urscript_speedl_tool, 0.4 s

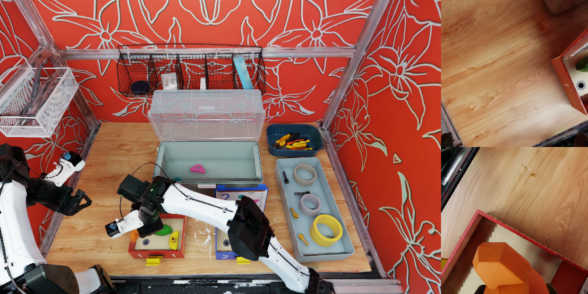R -261 762 300, -43 90 -9, -49 -15 86, 38. L -427 622 342, 17 91 37, 91 0 -42, 95. Camera 877, -1 76 64, 100 1 0

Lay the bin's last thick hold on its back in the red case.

speedl(in_tool([-0.001, 0.000, 0.001, -0.01, 0.00, 0.01]), a=5) # right
rq_move(194) # right
speedl(in_tool([0.000, 0.000, 0.000, 0.00, 0.00, 0.00]), a=5) # left
rq_move(0) # left
